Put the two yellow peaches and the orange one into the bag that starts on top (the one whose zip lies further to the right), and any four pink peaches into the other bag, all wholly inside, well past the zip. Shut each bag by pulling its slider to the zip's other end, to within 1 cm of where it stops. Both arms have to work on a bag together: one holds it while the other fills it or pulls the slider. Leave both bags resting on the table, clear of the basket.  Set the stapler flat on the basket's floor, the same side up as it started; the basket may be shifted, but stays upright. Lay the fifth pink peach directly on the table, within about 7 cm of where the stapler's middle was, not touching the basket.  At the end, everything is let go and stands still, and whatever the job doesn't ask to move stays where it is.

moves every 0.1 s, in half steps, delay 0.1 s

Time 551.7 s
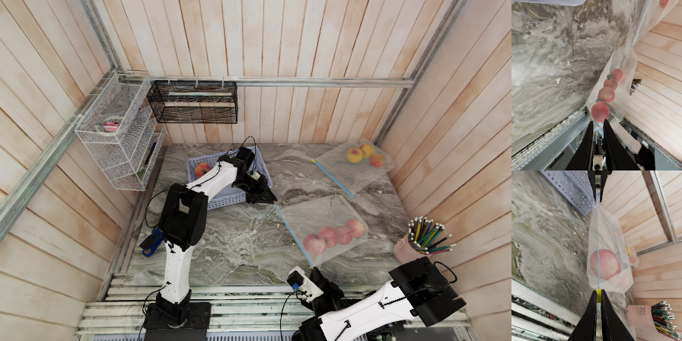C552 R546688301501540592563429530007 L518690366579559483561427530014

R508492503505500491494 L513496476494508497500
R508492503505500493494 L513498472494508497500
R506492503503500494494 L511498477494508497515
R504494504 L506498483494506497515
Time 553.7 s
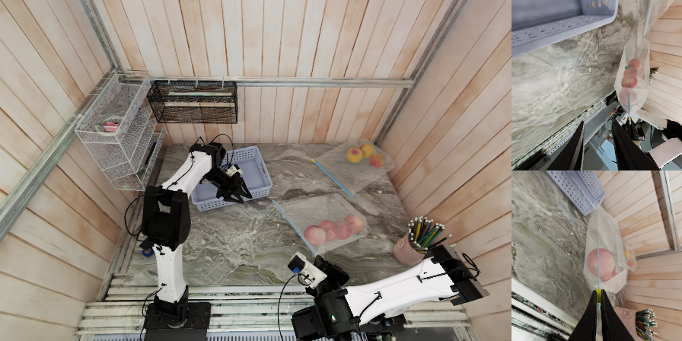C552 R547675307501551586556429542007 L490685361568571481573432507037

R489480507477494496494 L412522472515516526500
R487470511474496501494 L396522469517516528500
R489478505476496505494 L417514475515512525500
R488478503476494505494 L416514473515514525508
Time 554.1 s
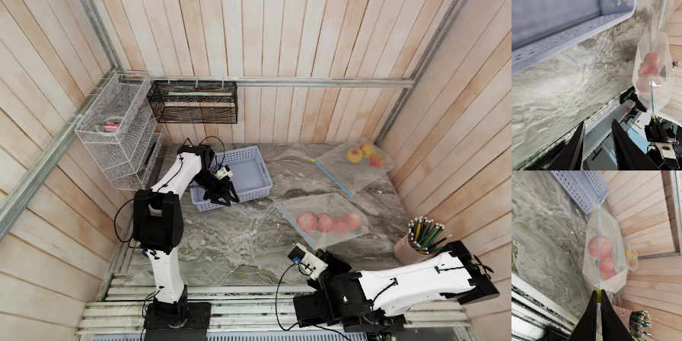C552 R547670310501558581554432548007 L478686359560578484579439497037

R487478506474494503494 L412518472515516526508
R483470510472494505494 L400520467515516528505
R482476504477494507494 L417516475513512525500
R483474506481496510494 L416514473513514525505
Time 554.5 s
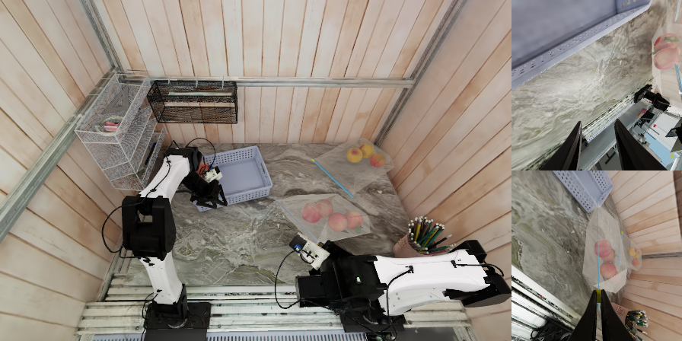C552 R547664312501566576554436555007 L466688356552585488584447488045

R481468512481500514494 L414516471515516525500
R480456518482504520494 L402520469515518528500
R481466512486502518494 L417516475513514525500
R480486502489498513494 L417516479515516525500
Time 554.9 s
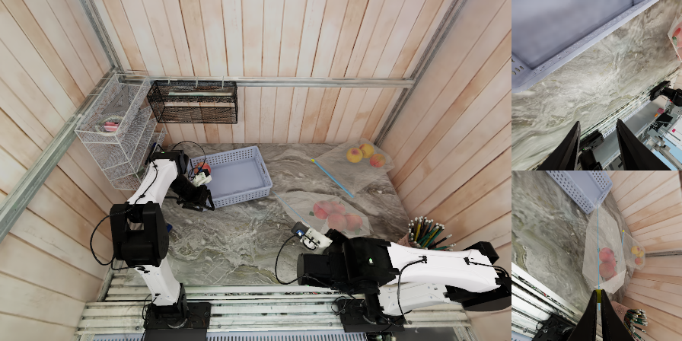C552 R547657316500570572560442556007 L455689353544590492587456479049

R481502496491496507494 L413518480517516524500
R481504494493496509494 L399518475519516528500
R481504496493498509494 L417514481515514525500
R479504496493498509494 L420514483517516524508
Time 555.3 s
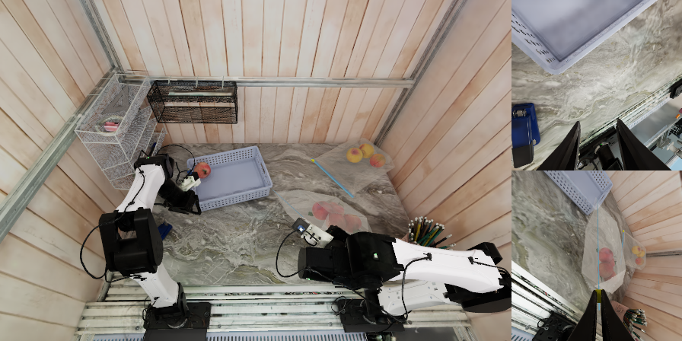C552 R547657316500570571559443557007 L443690350535593498589465471049

R479504496493498509494 L416516483517518524508
R483502496495498509494 L403520477517518526505
R486502498497498506494 L419514481515514525500
R488500499499498506494 L422514483515516525505
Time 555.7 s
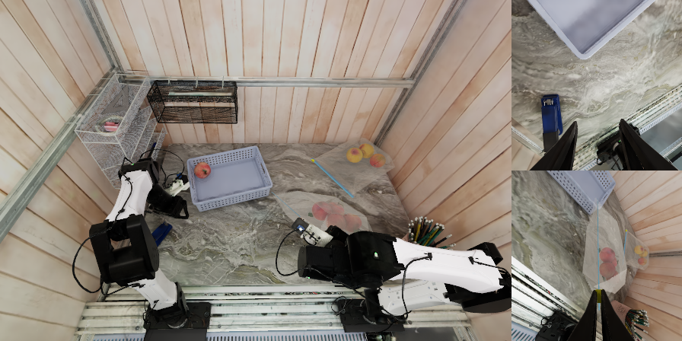C552 R546658315498573569559445559007 L431691348528596504590476463057

R490498501 L415514481517518526500
R494498501 L405516478517516526500
R498498502 L420514483515512525500
L434512483510510521500
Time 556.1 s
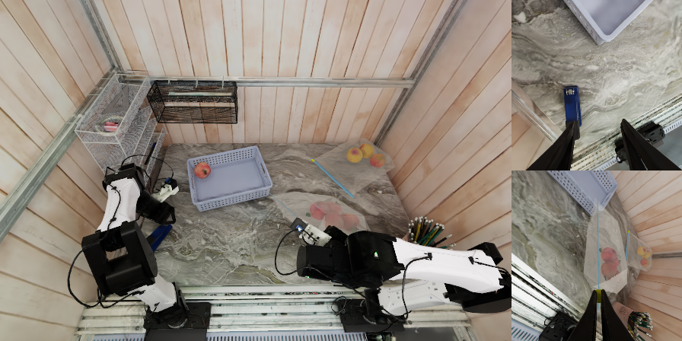C552 R545658315496573568560447560007 L420692345519597511589487456061

L444512482508506517500
L445514478506502513500
L449512478504500514500
L460512480501500512505
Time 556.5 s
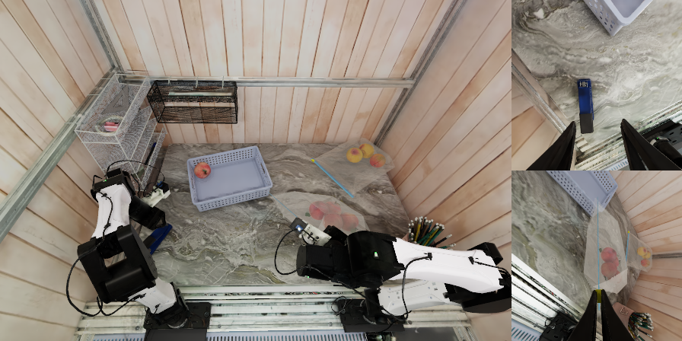C552 R545658315496573568560447560007 L413693343515598516588494453061

L468510483501500510500
L470510483501498510500
L472510483499498510500
L474508483499496508500
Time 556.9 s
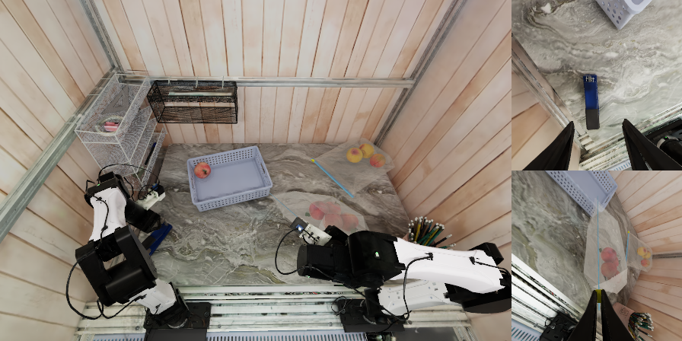C552 R545658315496573568560447560007 L410693342513598517588496453065

L474508483499496508500
L476510483499496508500
L482510486499498506500
L487508489497498506500
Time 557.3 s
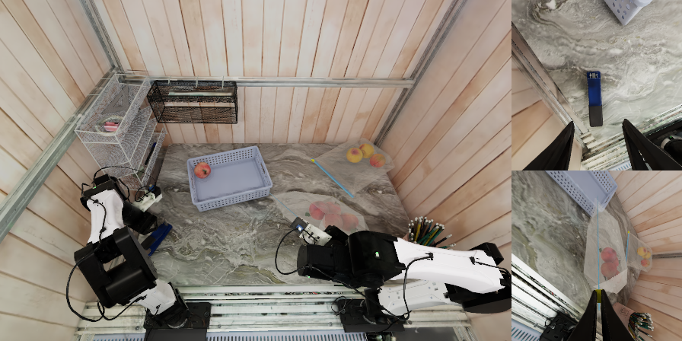C552 R545658315496573568560447560007 L407694341512598518588498453065

L489508489497498506500
L491508489497496506500
L491508489497496506500
L491506491496496504500
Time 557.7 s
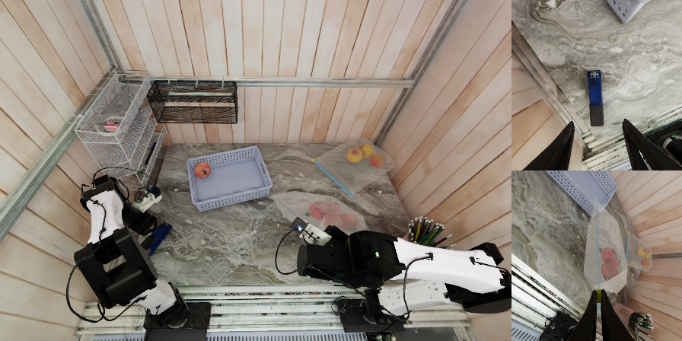C552 R545658315496573569560447560007 L407694340511598518588499453065

L493502495
L496502498
hold
hold
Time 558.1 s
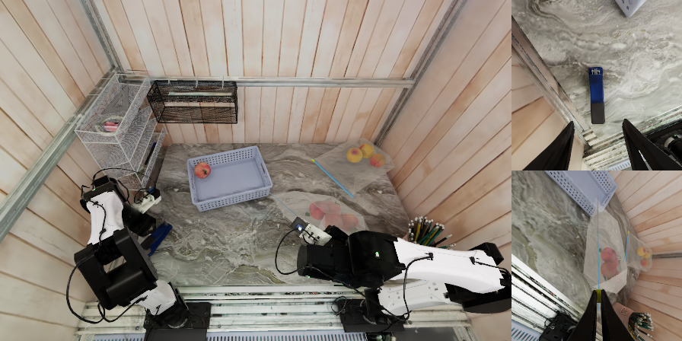C552 R545658315496572569560447560007 L406694340509598517589500454065

hold
hold
R488526497509506505494 L493528507504494502500
R473554497519512512494 L483554514509490505500
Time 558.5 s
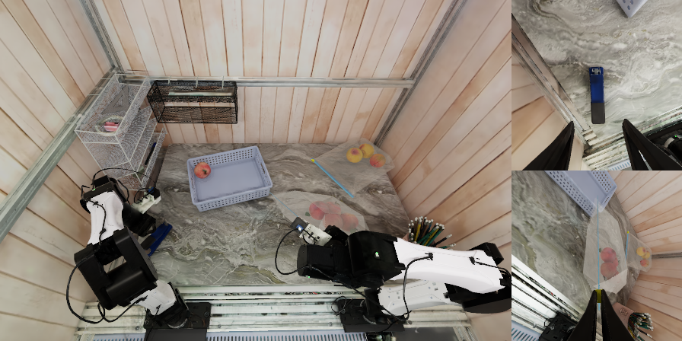C552 R545658316497572570560446559007 L406695340509598518589500454065

R468566498522516516494 L480564516511486507500
R461568492522514516494 L480558520511490507500
R461568492520514516494 L483550524509494505500
R462574488519512512494 L488550519506498503500
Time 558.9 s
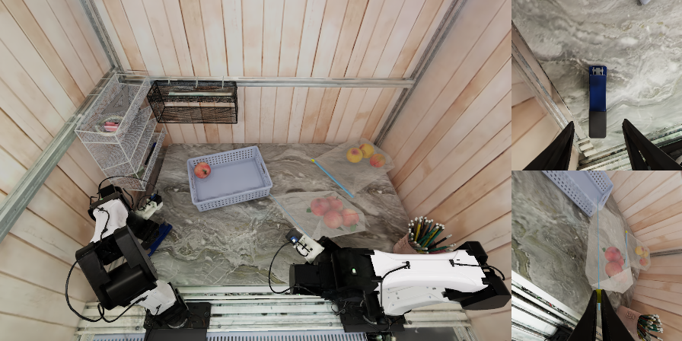C552 R542670314500564577563440550007 L405705340507598520591502459065

R466580488519510510494 L494554515
R466586484515510512494 L499556510500500500500
R468590481513510513494 L499552510
R467594478510512513494 L503548508498502498500
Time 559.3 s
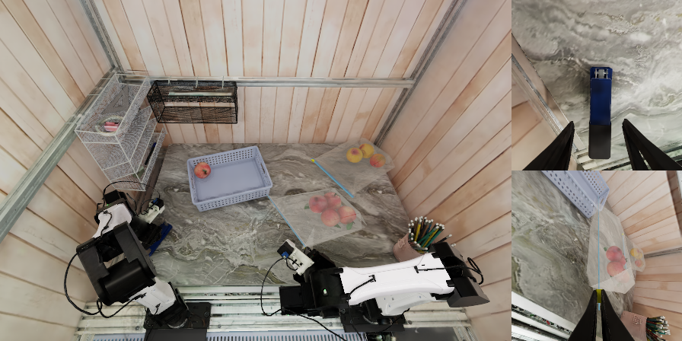C552 R539682313503552585560431540007 L405713340506598520592502460065

R469598475508512513494 L504542504496502496500
R473600475506514513494 L508538499496502496500
R479598476506514513494 L508528499
R483590478504514516494 L506518501
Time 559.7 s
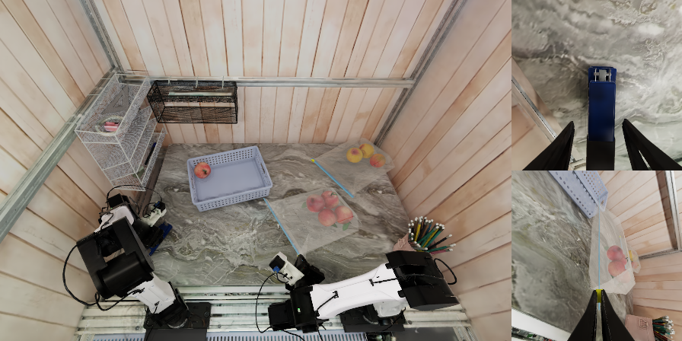C552 R536694312506541591557424531007 L405718339507598519592501460065

R490580479500514516494 L504512504
R492570479498514516494 L504510504
R494552483494514521494 L506510503
R494548485494514521494 L506510503496502496493
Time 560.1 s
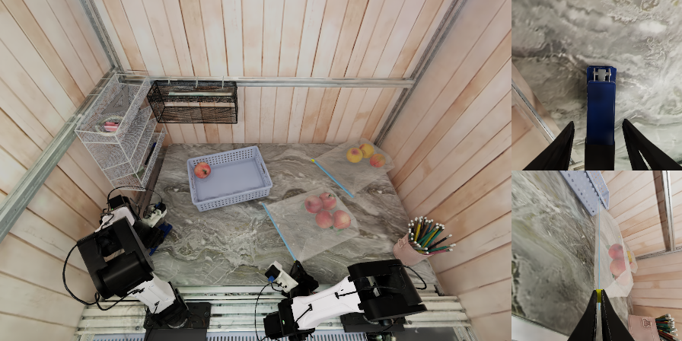C552 R535703311508536593553419526007 L405718340507598519592501460065

R494542485494514521494 L504508502496502496493
R494546485496514519494 L502504502498502498486
R492546485496514519494 L498496504500500500486
R492542485496514519494 L498494504502500500488
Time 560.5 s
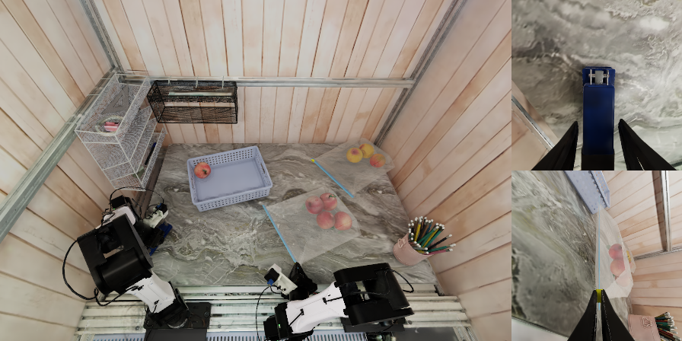C552 R535706310510533594550417524007 L406720339508598517591499460048

R492540487496514519494 L498494504502500500495
R494540487496512519494 L498494504
R494534487494512519494 L498494504502500500486
R494530487492512521494 L500496502500500500493
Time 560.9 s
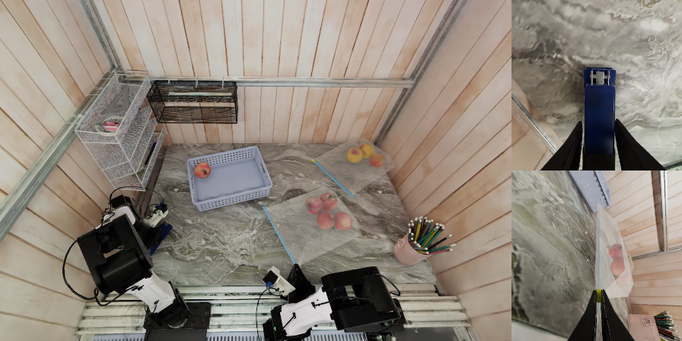C552 R535708310511531595548415522007 L406720340508598518591500460037

R492526487493512523494 L502498500500500500486
R492524487493512523494 L502498500500500500487
R492524487493512523494 L502500500500500500488
R494524487493512523494 L500500500500500500493
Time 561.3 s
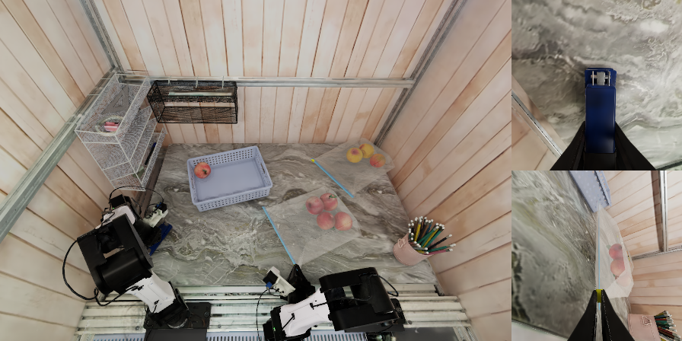C552 R535708310511530595549415522007 L406719340508598518591500460032

R495524489492512521494 L500500500500500500493
R497520490492510519494 L500500500500500500493
R497516492492510517494
R499514494494508515494
